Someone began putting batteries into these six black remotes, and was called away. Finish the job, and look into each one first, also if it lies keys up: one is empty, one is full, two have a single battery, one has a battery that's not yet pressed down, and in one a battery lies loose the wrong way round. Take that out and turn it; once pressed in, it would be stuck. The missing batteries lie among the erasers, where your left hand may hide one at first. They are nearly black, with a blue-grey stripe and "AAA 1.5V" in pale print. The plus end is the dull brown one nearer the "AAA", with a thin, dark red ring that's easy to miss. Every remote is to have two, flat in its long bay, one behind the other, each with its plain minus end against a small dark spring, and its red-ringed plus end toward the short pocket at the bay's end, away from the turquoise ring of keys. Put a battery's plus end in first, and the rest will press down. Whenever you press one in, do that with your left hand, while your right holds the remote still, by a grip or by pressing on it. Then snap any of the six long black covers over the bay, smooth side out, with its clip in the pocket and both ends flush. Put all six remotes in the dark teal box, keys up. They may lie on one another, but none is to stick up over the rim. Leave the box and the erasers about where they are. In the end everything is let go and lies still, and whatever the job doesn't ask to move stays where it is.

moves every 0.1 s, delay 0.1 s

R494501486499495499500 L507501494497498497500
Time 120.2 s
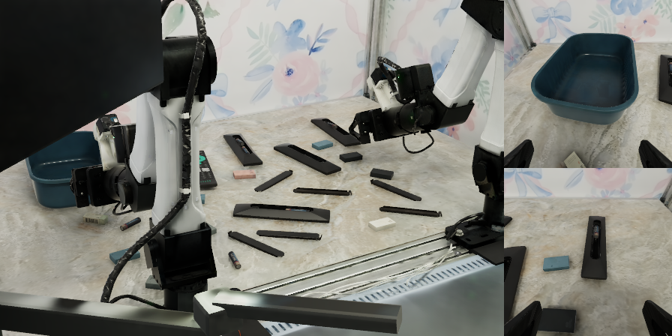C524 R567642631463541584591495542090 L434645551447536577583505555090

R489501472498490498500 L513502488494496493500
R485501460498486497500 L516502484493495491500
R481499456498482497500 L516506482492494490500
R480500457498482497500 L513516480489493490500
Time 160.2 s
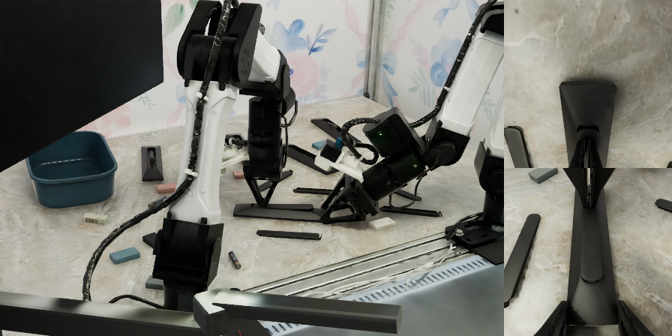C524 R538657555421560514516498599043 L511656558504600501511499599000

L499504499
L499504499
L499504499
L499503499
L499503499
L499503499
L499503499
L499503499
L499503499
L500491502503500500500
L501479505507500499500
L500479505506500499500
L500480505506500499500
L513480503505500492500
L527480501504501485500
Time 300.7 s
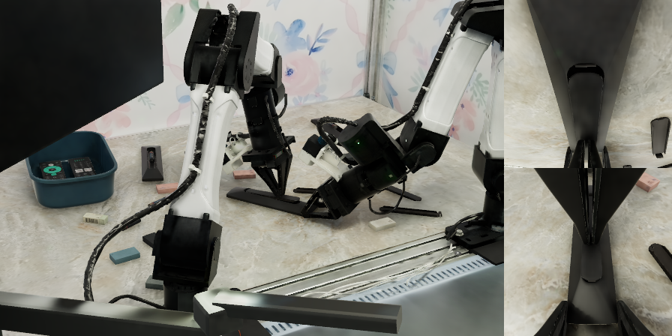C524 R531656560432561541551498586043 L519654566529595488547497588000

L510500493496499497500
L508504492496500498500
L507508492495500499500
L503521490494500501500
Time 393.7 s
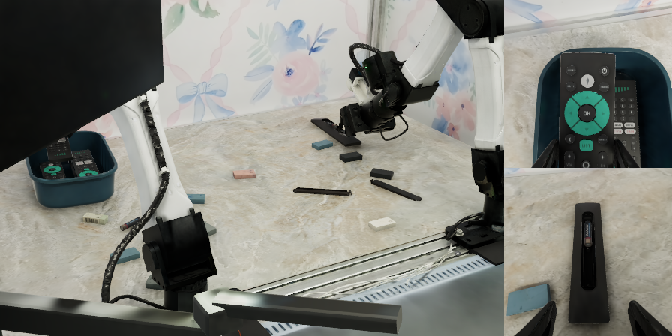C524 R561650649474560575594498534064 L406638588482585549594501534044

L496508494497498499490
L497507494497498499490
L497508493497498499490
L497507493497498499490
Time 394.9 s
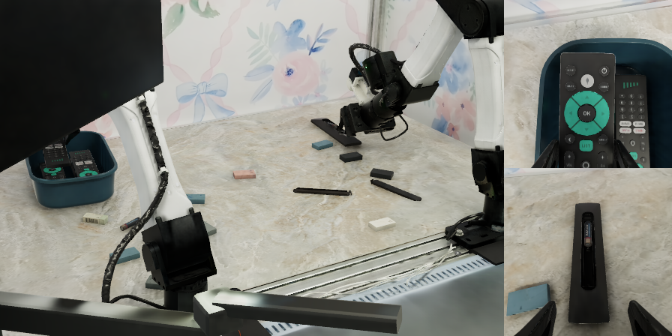C524 R561650649474560575594498534064 L405640587481586547594501535044

hold
L500498501
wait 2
L500498501
L500498501
R499509498 L499509502499500499490
R498518497 L498520502497499498490
R498522497 L499530502495500497490
R499523496 L499536501494500496490
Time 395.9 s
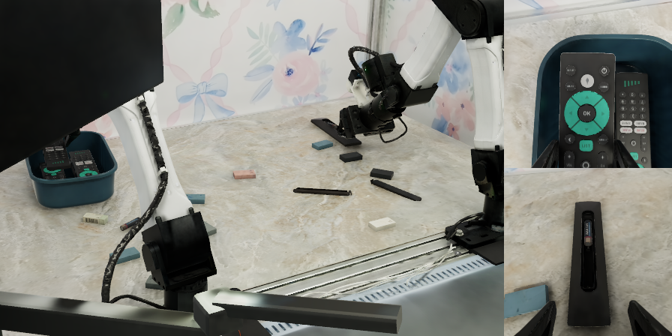C524 R560652649474560575594498534064 L405643586482588545593501536044

R499513496 L500529501495500497490
R498505497 L499520502497500498490
R498501497 L498510503
R499501496 L498506503
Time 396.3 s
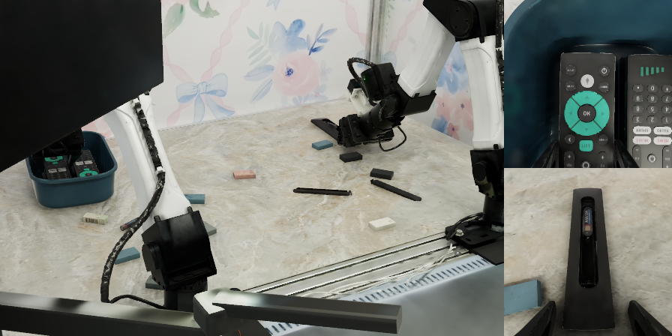C524 R560656649474561575594497534064 L406653585486591539593499536044

R500503495 L498503504
R500504495 L498502504
R500503496 L498502504
R500502498 L498503504
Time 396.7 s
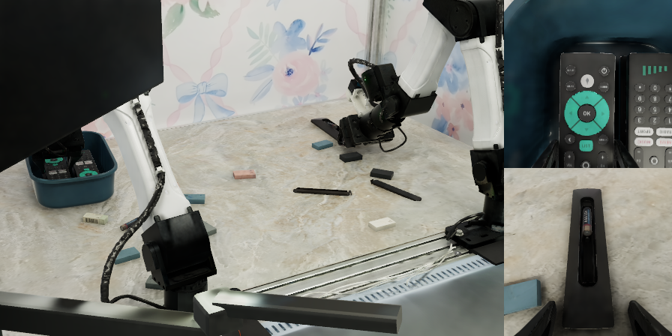C524 R561656649474560576594497534064 L406654585487591539593499536044

R500501499499500500468 L498502504500500501514
R499500499499500500468 L498502503500500500507
R499500499499500500483 L499501503
R499501499499500500490
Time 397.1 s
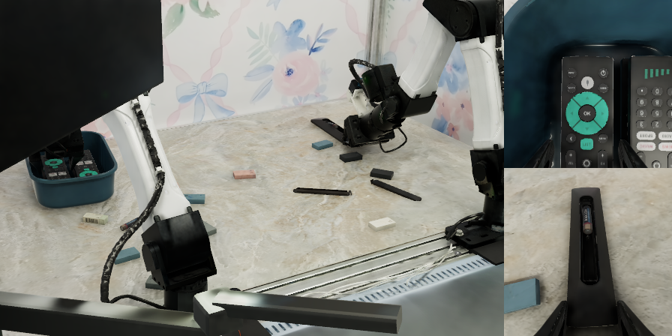C524 R561656649475560576594498533043 L405654586486591540593499536051

R499500499499500500490 L501502500
R499500499499499500490 L502503499
L501502499
R497485500503499502490 L501491500501500501500
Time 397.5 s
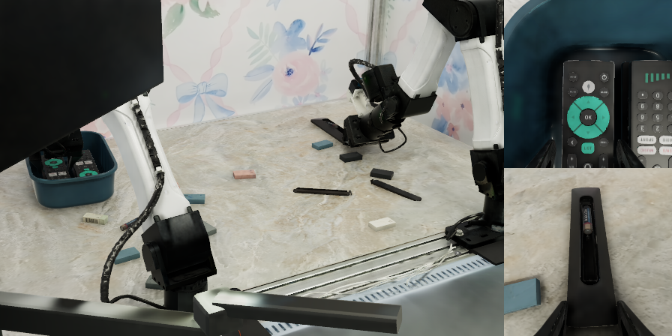C524 R561656649475560576594498533043 L405654587486591540593499536050

R495469500506499504490 L500481500503500502500
R492457493508496505490 L500478500503500502500
R490446488510494506490 L499476500503500503500
R488442486511492506490 L500473501504500503500
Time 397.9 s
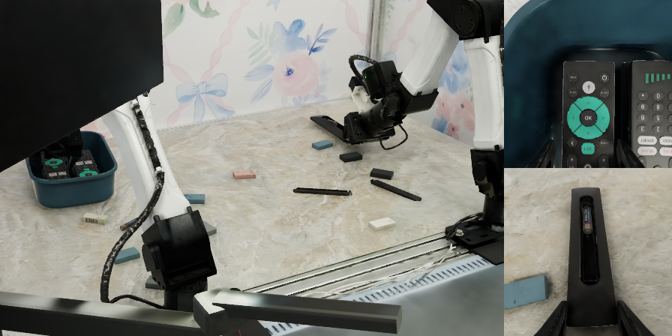C524 R560652647473559576594498535043 L405654587486591540593499536050

R486449479510489505490 L499467501504500503500
R485459471508486504490 L499461500504500503500
R485467465506485502490 L499456500505500503500
R483472462506484502490 L500453500506500505500
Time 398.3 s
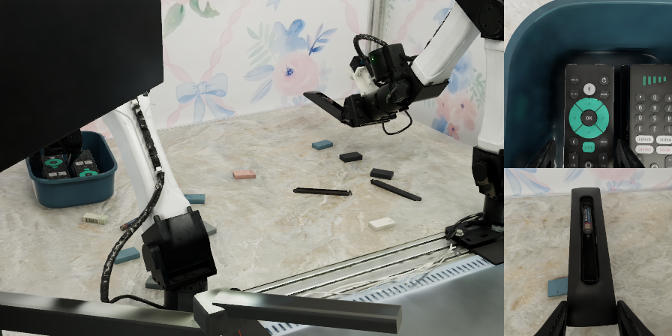C524 R557639639464552577591500542043 L404652587485590540593499536050

R482473461506484502490 L501452499508500506500
R482476461506484502490 L501452500509500506500
R482479460506484502490 L501463498507500505500
R482482459506484503490 L501474498505500504500
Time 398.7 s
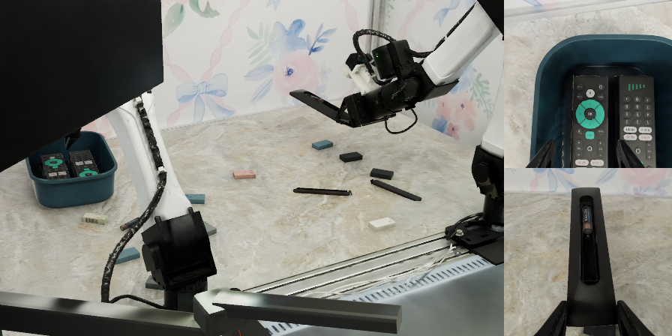C524 R553634626453551572583499555043 L404642588482587545593501536050

R482484459505484503490 L501484497503500502500
R482486459505484503490 L502488497
R481486460505484503490 L502487497
R482487460505485504490 L502487498
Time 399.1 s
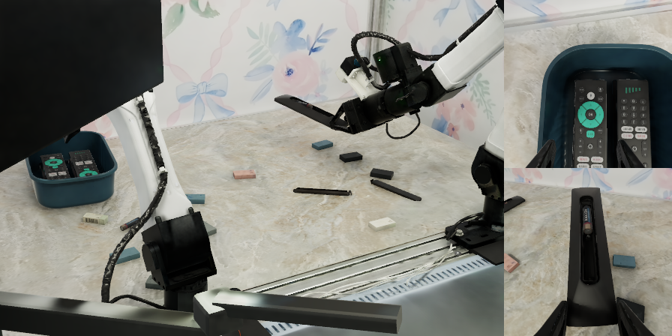C524 R548633612442550565574499568043 L404640588481586547593501536050

R482489459505485504490 L501487498
R482491459504485504490 L500488500
R482491460504485504490 L500492500
R482494462504486504490
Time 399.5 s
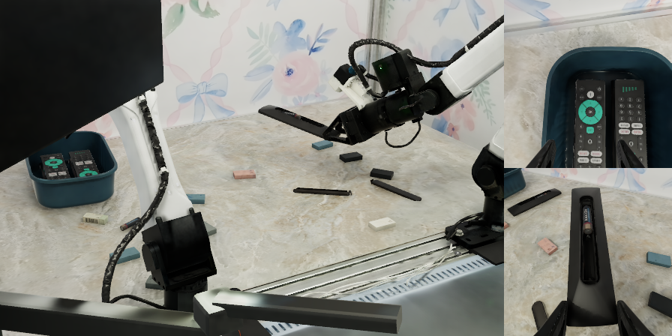C524 R542634596431549553560498580043 L404636588479585549593502536050

R482496462503486504490 L500503500
R482498463503486504490 L501504500
R481499466503487505490 L500503500
R480501468503487506490 L500503500
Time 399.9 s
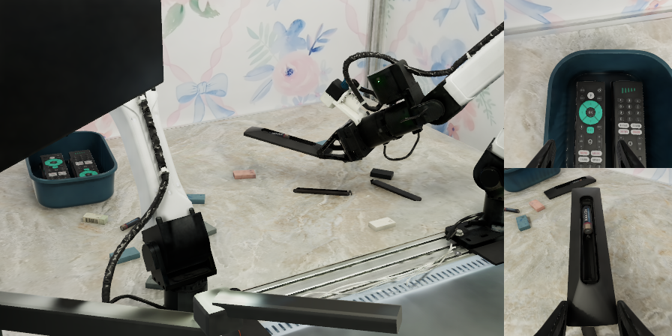C524 R539637584425552542548498588043 L404636588479585549593502536050

R479504470503488505490 L500502500
R482511474503488503490 L500503500
R484511479502488503490 L500502500
R486510485502489503490 L500502500
